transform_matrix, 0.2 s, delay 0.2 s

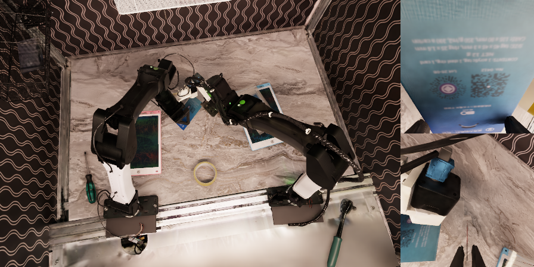R 370 -9 146, 63 29 -72, 63 -74 25, 10. L 317 98 79, -26 -37 -89, -73 -53 43, 75. Camera -25 36 918, 31 -1 -95, -7 -100 -2
right matrix: 0.459 0.627 0.629 0.370 0.610 -0.738 0.290 -0.009 0.646 0.250 -0.721 0.146; gripper: 0.010
left matrix: 0.633 -0.730 -0.257 0.317 -0.762 -0.530 -0.373 0.098 0.136 0.431 -0.892 0.079; gripper: 0.075

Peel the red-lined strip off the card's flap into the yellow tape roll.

right matrix: 0.453 0.633 0.628 0.371 0.609 -0.734 0.301 -0.007 0.651 0.246 -0.718 0.149; gripper: 0.004
left matrix: 0.632 -0.734 -0.250 0.318 -0.761 -0.527 -0.378 0.097 0.145 0.429 -0.892 0.079; gripper: 0.065
